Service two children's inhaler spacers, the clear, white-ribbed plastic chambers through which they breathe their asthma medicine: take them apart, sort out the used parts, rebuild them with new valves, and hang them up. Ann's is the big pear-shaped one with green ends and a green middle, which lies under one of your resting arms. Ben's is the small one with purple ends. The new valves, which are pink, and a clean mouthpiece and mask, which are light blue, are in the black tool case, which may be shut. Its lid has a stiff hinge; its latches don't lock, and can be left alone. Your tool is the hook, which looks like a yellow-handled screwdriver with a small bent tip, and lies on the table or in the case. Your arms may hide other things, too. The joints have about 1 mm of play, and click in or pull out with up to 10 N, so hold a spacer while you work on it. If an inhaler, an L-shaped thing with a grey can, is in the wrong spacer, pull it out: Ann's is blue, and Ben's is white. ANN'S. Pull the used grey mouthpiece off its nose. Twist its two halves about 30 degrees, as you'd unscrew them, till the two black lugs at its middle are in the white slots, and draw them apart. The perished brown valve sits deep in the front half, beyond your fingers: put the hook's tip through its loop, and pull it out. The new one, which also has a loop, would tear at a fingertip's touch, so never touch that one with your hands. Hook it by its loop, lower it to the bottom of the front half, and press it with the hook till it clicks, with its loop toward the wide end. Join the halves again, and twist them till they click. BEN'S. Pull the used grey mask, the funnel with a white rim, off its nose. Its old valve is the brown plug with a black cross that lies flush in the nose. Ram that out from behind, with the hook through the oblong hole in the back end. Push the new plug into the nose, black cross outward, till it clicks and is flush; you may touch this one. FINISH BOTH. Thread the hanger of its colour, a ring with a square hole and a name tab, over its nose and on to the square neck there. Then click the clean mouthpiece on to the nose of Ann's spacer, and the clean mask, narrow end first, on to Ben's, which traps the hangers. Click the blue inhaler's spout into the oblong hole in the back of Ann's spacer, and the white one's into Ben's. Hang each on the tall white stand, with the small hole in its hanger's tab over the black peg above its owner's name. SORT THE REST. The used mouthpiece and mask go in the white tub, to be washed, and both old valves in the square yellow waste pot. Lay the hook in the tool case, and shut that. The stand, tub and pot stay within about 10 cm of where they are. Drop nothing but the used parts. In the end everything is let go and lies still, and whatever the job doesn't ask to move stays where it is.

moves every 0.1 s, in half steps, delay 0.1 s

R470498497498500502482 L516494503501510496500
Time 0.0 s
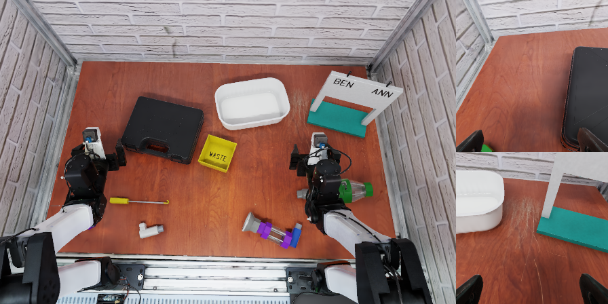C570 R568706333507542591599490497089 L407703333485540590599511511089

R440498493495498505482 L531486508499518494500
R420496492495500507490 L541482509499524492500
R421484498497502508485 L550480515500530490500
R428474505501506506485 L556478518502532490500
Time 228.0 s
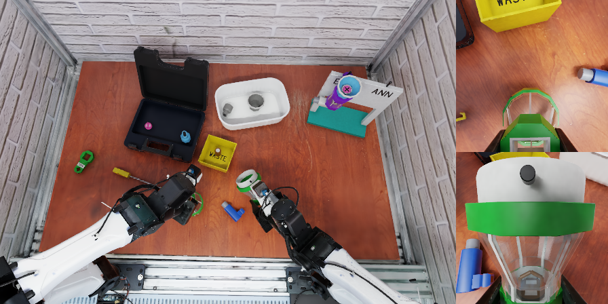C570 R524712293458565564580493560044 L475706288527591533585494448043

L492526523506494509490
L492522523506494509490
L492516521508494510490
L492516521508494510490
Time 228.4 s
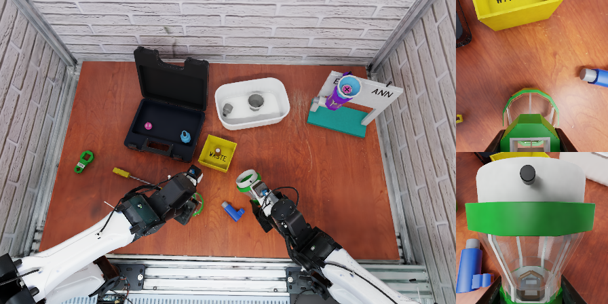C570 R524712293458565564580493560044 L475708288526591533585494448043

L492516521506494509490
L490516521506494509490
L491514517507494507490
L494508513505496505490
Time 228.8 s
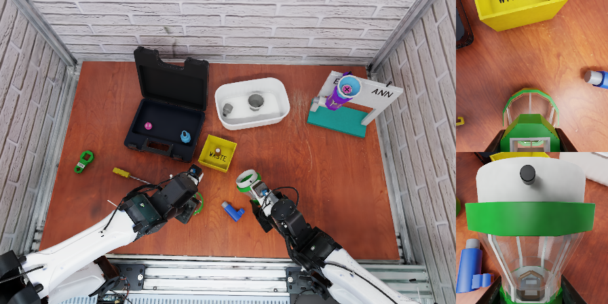C570 R524712293458565564580493560044 L474709289524591534586497449043

L497504508
L497502504
hold
hold
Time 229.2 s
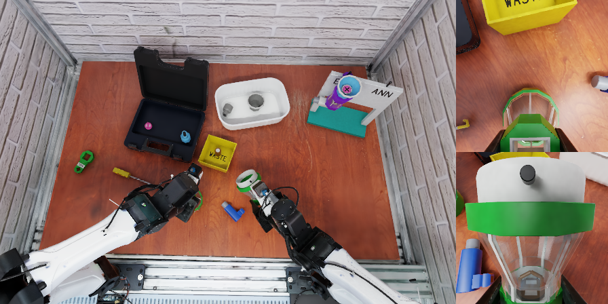C570 R524712293458565564580493560044 L474710290523590537586499450043

hold
hold
R479484516505496507490 L498502498500500502520
R459466533508490514490 L498502498500500502519
R441450548513486521490 L498502498500500502518
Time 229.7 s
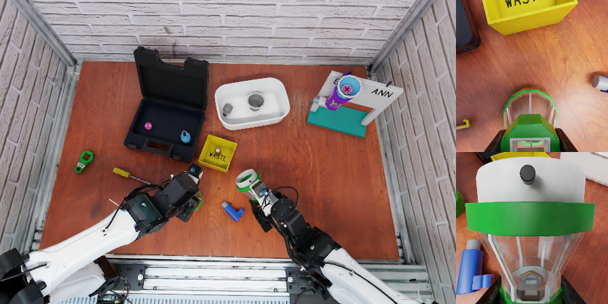C570 R523713294457565562579494561044 L474710291522590537587499450061

R442438549516486523490
R423410567525482533490 L492464488498500502500
R409394579530476538490 L484428479495500505500
R404394584529474540490 L482416489494494501500
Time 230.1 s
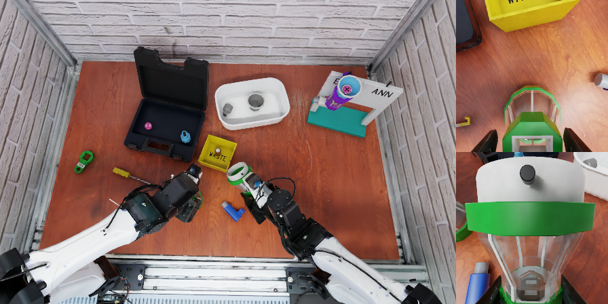C570 R515708300448559562576499565044 L473709290520591535587500450062

R409394577532474538490 L484420499495486495500
R417400566530476536490 L479448502492480497500
R439418546525480529490 L478474498490482500500
R442422549523482529490 L477480504488478498494
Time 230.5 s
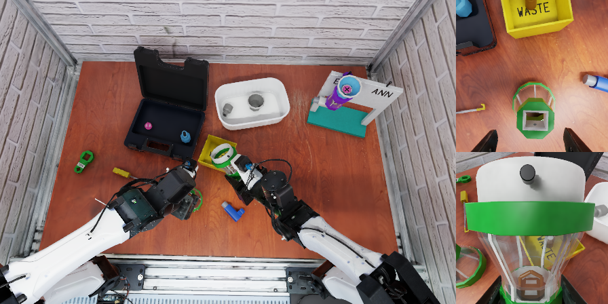C570 R501698312432542560568504573044 L472698290519592535590498456062

R441424554525480529490 L474486510487472496494
R436424564525480529490 L473488513487468496500
R433424565527478531490 L471492513485466493500
R433420565527478533490 L471494513483464493500
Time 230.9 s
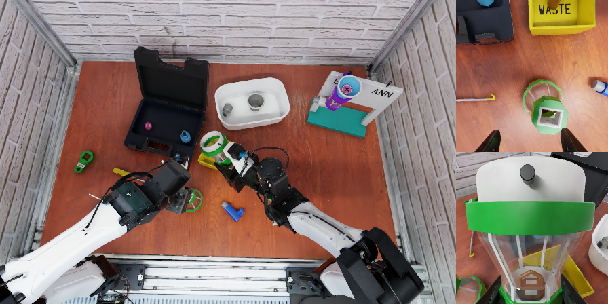C570 R494693320425532558562506578044 L468697293514593533595497469056

R441426556525478533490 L472494511483468493500
R443428559524478535490 L472496511483466493494
R443430559526476537490 L468498510481464493494
R453440548523480533490 L472498509483468493500
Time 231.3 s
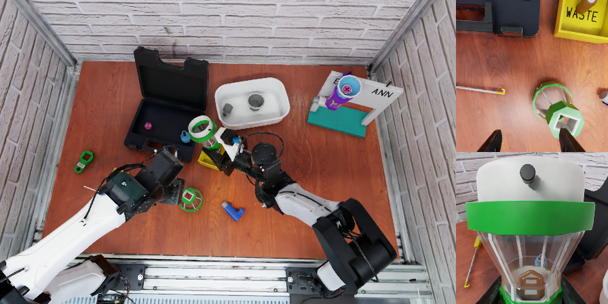C570 R483686331415513551552506585044 L462697297510595529599493489051

R453444548522478534490 L468502510483466493500
R450444552524476537490 L461504511481462491500
R442456565524474539490 L452506516479454490493
R446476565520474536490 L450508515477452490493
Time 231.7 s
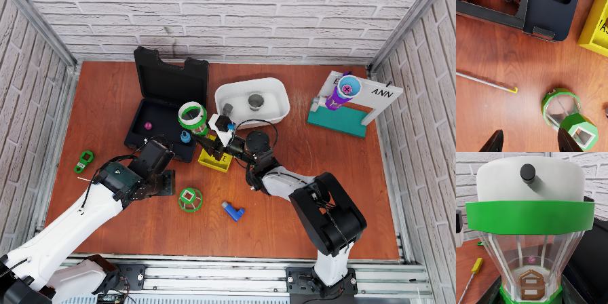C570 R474682340410494542542505591044 L454699301506597523599491511047

R467482539512482524490 L470502507483468491500
R485478516507488516490 L471504505483468491500
R498470500504494509490 L466506508483464491500
R502468502507498507490 L453512514482454489493
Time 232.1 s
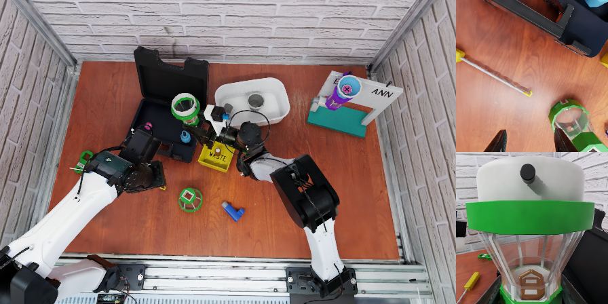C570 R469683344407485534534506594044 L448701304505598517595490531044

R501476506503500507490 L447516515480450488493
R501480508 L447518513480450488495
R503484509 L449518513480452488500
R503492507 L449518513480452488500
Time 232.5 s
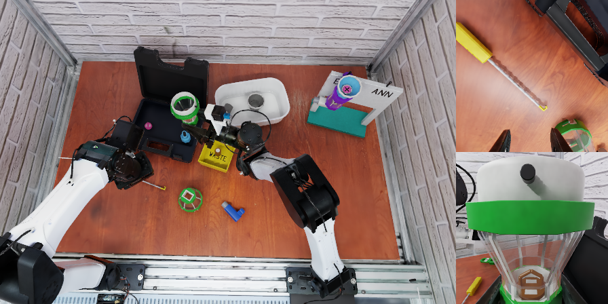C570 R469680344408482534533505594044 L437705308504599509582491556036

R503500505 L449518513480452486500
L447520513480450486500
L447522511480450486500
L452520510480452486500
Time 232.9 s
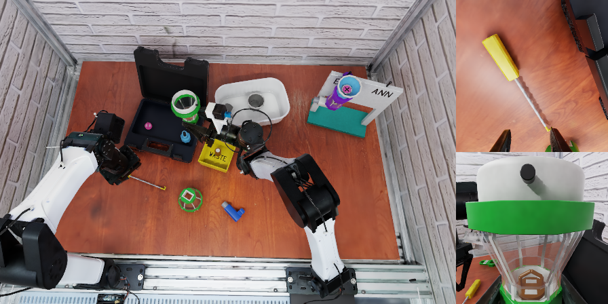C570 R470679345408482534534505594044 L426709312507600502564494577036

L460516507482458487500
L469512505486466489500
L484504497490478490500
L489502496489482492500
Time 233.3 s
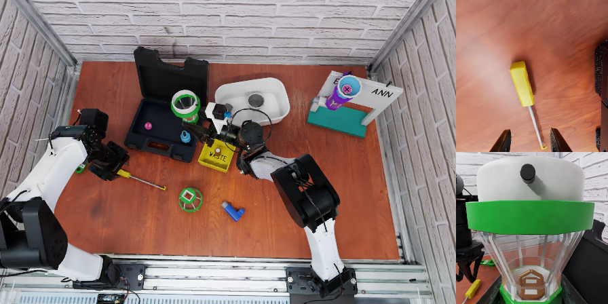C570 R470679345408482534534505594044 L418713314510600498548497588036

L491502496489482492500
L488504498489482492500
L487504494489484492500
L489502494489486492500
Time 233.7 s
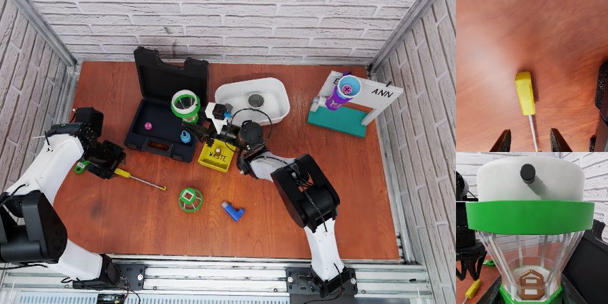C570 R470679345408482534534505594044 L415714315511599497541499591036

L491502494491486492500
L491502494492486490500
L496502491491488492500
L499498492493492493500
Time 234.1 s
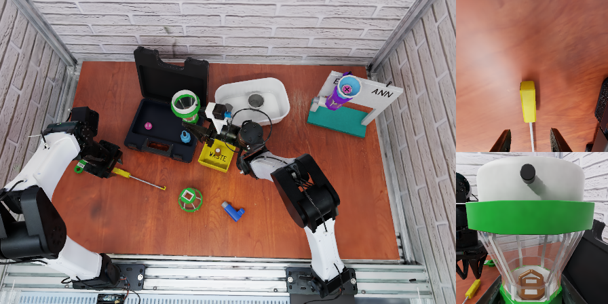C570 R470679345408482534534505594044 L413716316513599495535500594036

L503496492493496493500
L503494492495496493500
L503494492495498493500
L504496489493498495500
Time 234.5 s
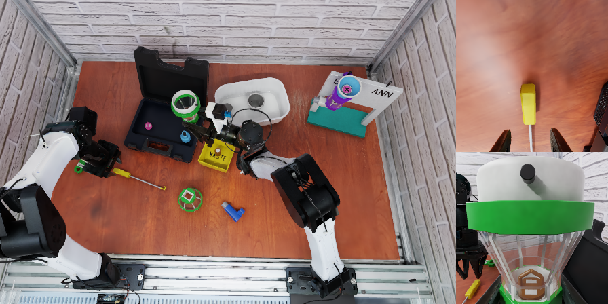C570 R470680345408482534534505594044 L413716316513599495534500594036

L504496491495498495500
L503498492
L503500494
hold
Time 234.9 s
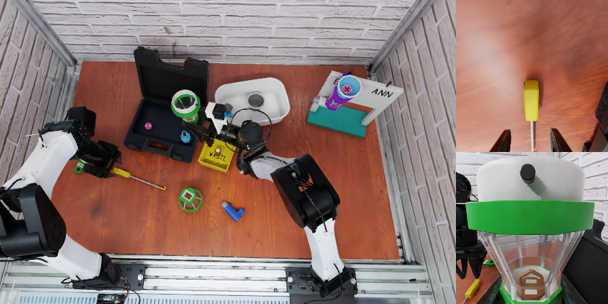C570 R470680345408482534534506594044 L413715315516599493533501594036

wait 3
L506516503
L513528504502504502500
L513528504
L512536502
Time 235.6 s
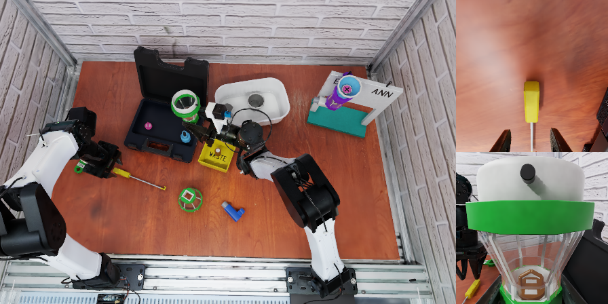C570 R470680345408482534534506594044 L414717315516598493533502594036

L510536502
L508536501
L508528501
L508524501
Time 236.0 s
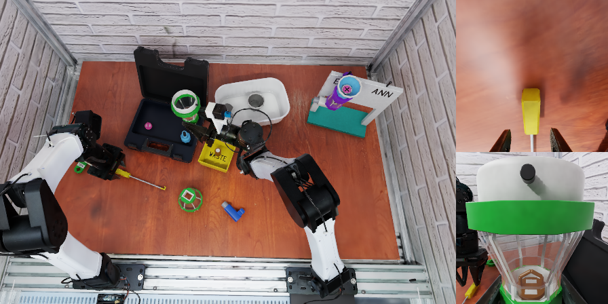C570 R470680345408482534534506594044 L415721315516598493533502594036

L508524501
L509526497
L509528497
L509528497
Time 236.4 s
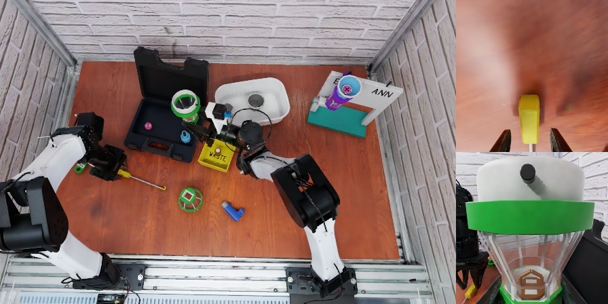C570 R470680345408482534534506594044 L415723315516599493533501594036

L506522499
L504516499
L504510501
L504510499
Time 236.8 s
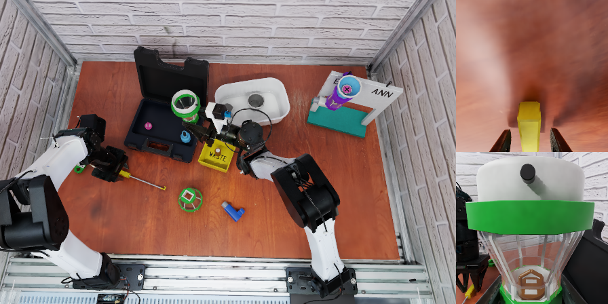C570 R470680345408482534534506594044 L415725315516599493533501594036

L505510497
L505510497
L505508497
L502504500
